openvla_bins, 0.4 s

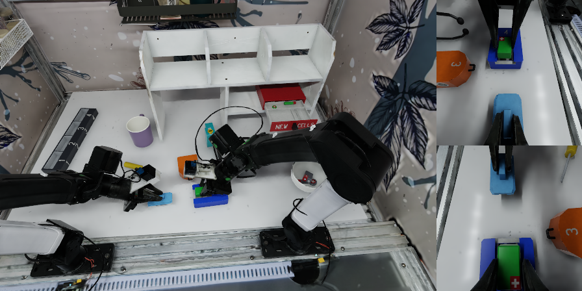R -44 136 760, -61 56 56, -12 -77 63, 26. L -182 153 740, 81 30 51, 15 74 -66, 8. Camera 712, -1 -65 -76

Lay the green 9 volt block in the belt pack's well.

128 129 129 128 128 128 0 128 128 128 128 128 128 0
